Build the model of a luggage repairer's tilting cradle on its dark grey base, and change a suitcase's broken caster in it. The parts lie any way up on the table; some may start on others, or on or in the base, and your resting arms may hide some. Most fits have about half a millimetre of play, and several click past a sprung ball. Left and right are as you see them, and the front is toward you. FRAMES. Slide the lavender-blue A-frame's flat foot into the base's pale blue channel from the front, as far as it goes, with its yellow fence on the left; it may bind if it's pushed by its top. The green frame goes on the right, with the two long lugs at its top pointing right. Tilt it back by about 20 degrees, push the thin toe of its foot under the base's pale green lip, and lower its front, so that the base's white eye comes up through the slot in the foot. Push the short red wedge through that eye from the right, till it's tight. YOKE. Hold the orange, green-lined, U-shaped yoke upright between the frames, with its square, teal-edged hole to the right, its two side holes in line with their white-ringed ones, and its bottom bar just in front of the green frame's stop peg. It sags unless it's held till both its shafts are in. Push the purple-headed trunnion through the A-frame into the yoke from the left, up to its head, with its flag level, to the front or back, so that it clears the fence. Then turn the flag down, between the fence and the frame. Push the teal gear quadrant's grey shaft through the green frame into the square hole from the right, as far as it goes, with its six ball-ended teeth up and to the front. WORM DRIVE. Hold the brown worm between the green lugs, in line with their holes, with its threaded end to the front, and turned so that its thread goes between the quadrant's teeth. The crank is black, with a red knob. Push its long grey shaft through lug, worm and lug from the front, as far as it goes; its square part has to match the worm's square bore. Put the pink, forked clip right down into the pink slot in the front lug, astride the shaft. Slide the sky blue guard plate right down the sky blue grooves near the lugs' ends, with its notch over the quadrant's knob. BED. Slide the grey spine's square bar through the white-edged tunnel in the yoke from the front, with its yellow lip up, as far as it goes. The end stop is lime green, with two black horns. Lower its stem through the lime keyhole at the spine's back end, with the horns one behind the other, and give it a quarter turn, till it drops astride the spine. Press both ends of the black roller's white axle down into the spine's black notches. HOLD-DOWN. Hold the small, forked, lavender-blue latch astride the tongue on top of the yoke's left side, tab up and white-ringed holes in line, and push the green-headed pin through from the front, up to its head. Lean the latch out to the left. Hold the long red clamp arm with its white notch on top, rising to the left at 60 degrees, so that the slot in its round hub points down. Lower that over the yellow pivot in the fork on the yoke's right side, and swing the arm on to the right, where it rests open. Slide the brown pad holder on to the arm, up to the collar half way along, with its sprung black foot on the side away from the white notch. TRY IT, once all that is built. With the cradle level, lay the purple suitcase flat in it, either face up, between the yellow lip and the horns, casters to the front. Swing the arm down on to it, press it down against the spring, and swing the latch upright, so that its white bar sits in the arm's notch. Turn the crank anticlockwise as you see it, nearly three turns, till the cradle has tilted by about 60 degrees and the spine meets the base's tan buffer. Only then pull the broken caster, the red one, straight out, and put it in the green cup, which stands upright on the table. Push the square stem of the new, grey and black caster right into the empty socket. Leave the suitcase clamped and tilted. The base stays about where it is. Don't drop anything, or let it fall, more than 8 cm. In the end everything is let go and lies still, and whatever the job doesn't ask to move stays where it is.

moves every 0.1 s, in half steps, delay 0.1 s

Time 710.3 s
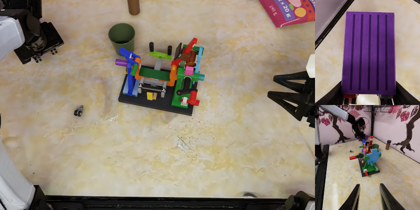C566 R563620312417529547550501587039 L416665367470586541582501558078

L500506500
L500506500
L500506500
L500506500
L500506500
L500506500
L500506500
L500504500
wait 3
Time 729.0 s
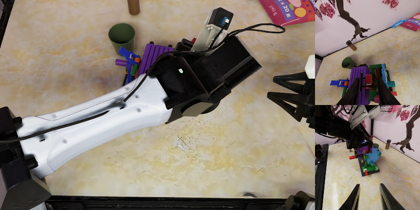C566 R563620311417529548550501586039 L521624336499547588591536481035

hold
hold
L498498500500500500465
L498500500500500500465
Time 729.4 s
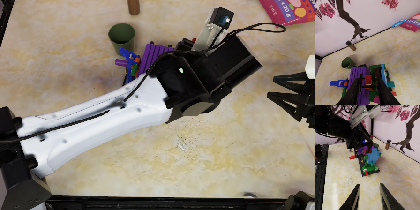C566 R563620311417529548550501586039 L522623336500547588591536481025

L498500500500500500486
L498500500500500500493
L498500500500500500493
L498500500500500500493
L494494503494502472493
L491488505489504443493
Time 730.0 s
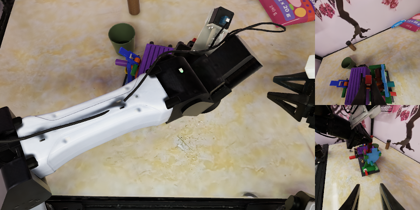C566 R563620311417529548550501586039 L522623336500547588592536481008

L477486507486504423493
L473486508483504415493
L475490507483504415493
L475492507485504417493
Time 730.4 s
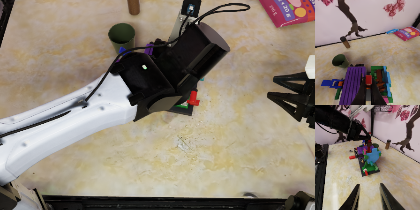C566 R563620311417529548550501586039 L516622338515551585598505480008

L476494505485504417493
L476496505485506417493
L478498505487506417493
L480498505487506417493
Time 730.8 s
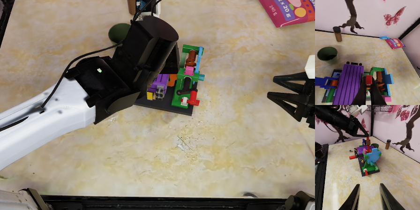C566 R563620311417529548550501586039 L509623339532549581593467483008

L482500504489506417493
L482500502489508417493
L484500502491508414493
L486498502493508416493
